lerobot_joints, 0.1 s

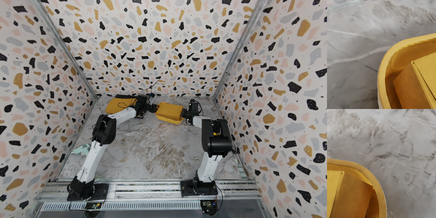R joints -1 110 61 8 -4 15, 498 -302 72, 75 5 -65, -13 -96 -23, 52. L joints -29 148 118 -5 18 -4, 573 -63 64, 55 -64 -54, -63 -74 23, 52. Camera -62 -91 791, 64 -3 -77, -3 -100 2
{"right_j1.pos": -0.9, "right_j2.pos": 110.0, "right_j3.pos": 60.9, "right_j4.pos": 7.7, "right_j5.pos": -3.8, "right_j6.pos": 15.5, "right_grip.pos": 54, "left_j1.pos": -28.8, "left_j2.pos": 148.3, "left_j3.pos": 118.4, "left_j4.pos": -5.4, "left_j5.pos": 18.0, "left_j6.pos": -4.0, "left_grip.pos": 54}

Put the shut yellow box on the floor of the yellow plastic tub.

{"right_j1.pos": -1.8, "right_j2.pos": 104.8, "right_j3.pos": 60.3, "right_j4.pos": 1.8, "right_j5.pos": -3.4, "right_j6.pos": 15.1, "right_grip.pos": 55, "left_j1.pos": -27.5, "left_j2.pos": 144.4, "left_j3.pos": 116.5, "left_j4.pos": -7.6, "left_j5.pos": 16.8, "left_j6.pos": -3.4, "left_grip.pos": 55}
